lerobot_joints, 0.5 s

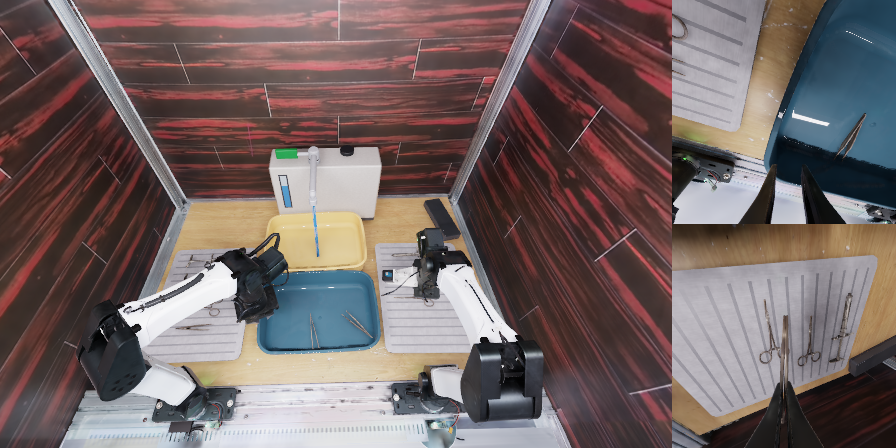R joints 1 73 55 -53 5 -81, 270 -312 126, 30 -8 -95, 94 -13 31, 4. L joints -42 87 67 -71 0 -63, 186 139 121, -3 2 -100, 36 -93 -3, 23. Camera -125 -57 894, 63 -1 -77, -3 -100 0
{"right_j1.pos": 0.9, "right_j2.pos": 73.3, "right_j3.pos": 54.6, "right_j4.pos": -53.4, "right_j5.pos": 5.1, "right_j6.pos": -81.1, "right_grip.pos": 4, "left_j1.pos": -42.4, "left_j2.pos": 86.6, "left_j3.pos": 66.5, "left_j4.pos": -71.5, "left_j5.pos": 0.3, "left_j6.pos": -62.9, "left_grip.pos": 24}

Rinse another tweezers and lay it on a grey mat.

{"right_j1.pos": -12.6, "right_j2.pos": 79.2, "right_j3.pos": 47.1, "right_j4.pos": -54.8, "right_j5.pos": 0.8, "right_j6.pos": -100.0, "right_grip.pos": 0, "left_j1.pos": -54.4, "left_j2.pos": 98.1, "left_j3.pos": 76.3, "left_j4.pos": -68.6, "left_j5.pos": 0.2, "left_j6.pos": -68.7, "left_grip.pos": 25}
